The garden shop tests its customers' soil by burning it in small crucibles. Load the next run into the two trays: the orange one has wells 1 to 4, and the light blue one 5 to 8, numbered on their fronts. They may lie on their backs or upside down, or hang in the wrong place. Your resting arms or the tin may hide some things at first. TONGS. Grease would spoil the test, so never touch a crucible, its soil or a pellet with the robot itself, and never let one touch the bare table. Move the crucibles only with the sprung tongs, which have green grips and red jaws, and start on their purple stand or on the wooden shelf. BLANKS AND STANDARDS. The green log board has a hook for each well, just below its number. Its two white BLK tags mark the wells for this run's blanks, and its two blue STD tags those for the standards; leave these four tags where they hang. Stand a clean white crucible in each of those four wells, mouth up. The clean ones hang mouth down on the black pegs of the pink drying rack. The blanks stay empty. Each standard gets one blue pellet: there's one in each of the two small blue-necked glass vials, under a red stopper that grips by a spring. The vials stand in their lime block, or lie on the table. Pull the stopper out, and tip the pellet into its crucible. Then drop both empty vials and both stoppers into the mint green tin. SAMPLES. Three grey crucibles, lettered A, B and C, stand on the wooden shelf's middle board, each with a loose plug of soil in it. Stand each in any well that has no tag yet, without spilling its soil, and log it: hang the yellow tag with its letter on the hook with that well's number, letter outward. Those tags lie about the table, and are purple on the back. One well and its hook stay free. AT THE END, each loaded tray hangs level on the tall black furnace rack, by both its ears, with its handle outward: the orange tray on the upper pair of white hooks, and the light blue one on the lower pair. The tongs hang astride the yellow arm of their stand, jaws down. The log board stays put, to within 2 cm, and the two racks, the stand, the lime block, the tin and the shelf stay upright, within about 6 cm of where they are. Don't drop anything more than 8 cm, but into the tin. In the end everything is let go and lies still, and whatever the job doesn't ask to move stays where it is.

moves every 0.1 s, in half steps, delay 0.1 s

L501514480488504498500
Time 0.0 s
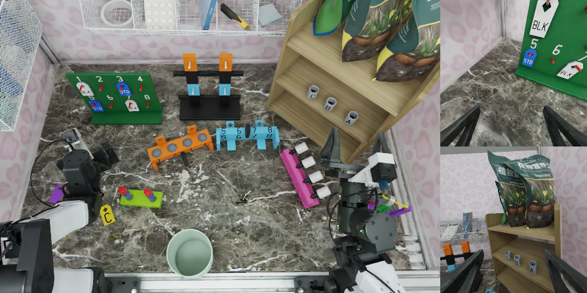C566 R567640322514465593599513490094 L404705341467546582592494540094

L503528460479508496500
L494520427471508493483
L484504403468508490483
L478482390467506488474
L480478385463504485482
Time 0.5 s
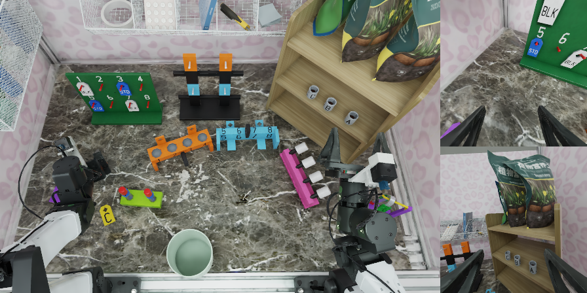C566 R567640322514465593599513490094 L401704331470555578592494540074

L502502378449500480487
L517516378440498475500
L538534383426494472500
L550550380416490470500
L567556386413490467500
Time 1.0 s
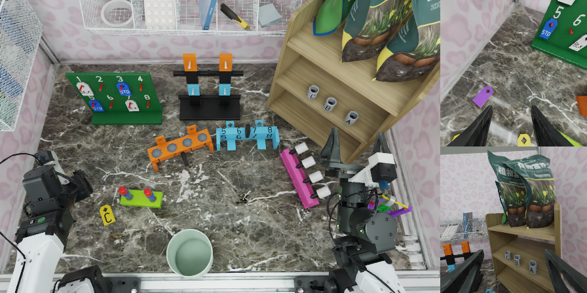C566 R567640322514465593599513490094 L400701313475575561590494544057

L577556388412492465500
L576548397419492466500
L572538407426494468500
L562528425439494473500
L550520438450496478500
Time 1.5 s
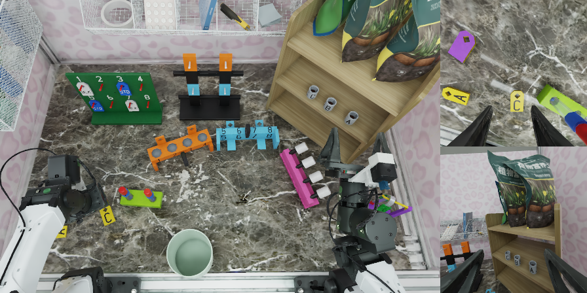C566 R567640322514465593599513490094 L414712298493598517588498547057

L530510464469496487500
L514506481482498494500
L505500491491500499500
L502496495
L502494495
